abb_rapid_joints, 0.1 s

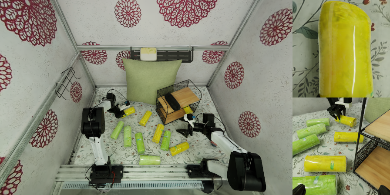R joints -3 70 29 -12 -63 -43, 255 -170 144, 34 88 -34, 92 -38 -7, 93. L joints 2 118 76 -36 27 61, 417 243 25, 21 -44 -87, -89 -46 2, 42. Camera -115 61 898, 63 -1 -78, -1 -100 0
T_ROB_R: MoveAbsJ [-3.2,69.9,29.0,-11.6,-63.4,-42.9], vmax, fine, tool0;
T_ROB_R: g_MoveTo 92.7;
T_ROB_L: MoveAbsJ [2.2,118.0,76.4,-36.3,26.7,61.1], vmax, fine, tool0;
T_ROB_L: g_MoveTo 41.6;

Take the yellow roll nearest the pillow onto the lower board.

T_ROB_R: MoveAbsJ [-1.5,70.8,30.0,-8.2,-65.1,-43.2], vmax, fine, tool0;
T_ROB_R: g_MoveTo 93.1;
T_ROB_L: MoveAbsJ [2.2,118.0,76.4,-36.2,26.7,61.1], vmax, fine, tool0;
T_ROB_L: g_MoveTo 0.0;
